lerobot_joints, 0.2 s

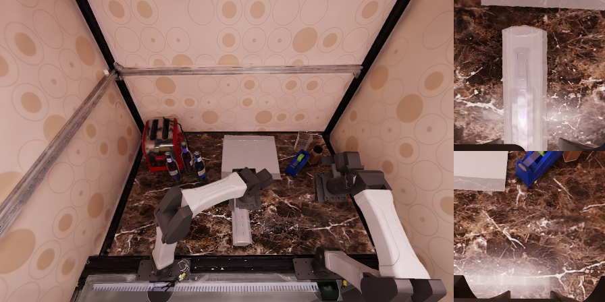R joints -2 63 70 -73 -1 -2, 193 -308 199, 41 0 -91, 1 -100 0, 50. L joints -58 111 94 -67 -13 -59, 198 -11 101, 26 2 -97, 3 -100 -1, 74. Camera -125 62 876, 64 -1 -77, -1 -100 0
{"right_j1.pos": -1.6, "right_j2.pos": 62.9, "right_j3.pos": 70.2, "right_j4.pos": -73.4, "right_j5.pos": -1.1, "right_j6.pos": -2.2, "right_grip.pos": 68, "left_j1.pos": -58.4, "left_j2.pos": 110.8, "left_j3.pos": 94.5, "left_j4.pos": -66.9, "left_j5.pos": -13.5, "left_j6.pos": -59.0, "left_grip.pos": 100}

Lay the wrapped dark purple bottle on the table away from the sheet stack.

{"right_j1.pos": -1.6, "right_j2.pos": 62.9, "right_j3.pos": 70.2, "right_j4.pos": -73.4, "right_j5.pos": -1.1, "right_j6.pos": -2.2, "right_grip.pos": 68, "left_j1.pos": -57.1, "left_j2.pos": 109.2, "left_j3.pos": 92.4, "left_j4.pos": -66.7, "left_j5.pos": -12.7, "left_j6.pos": -57.4, "left_grip.pos": 99}
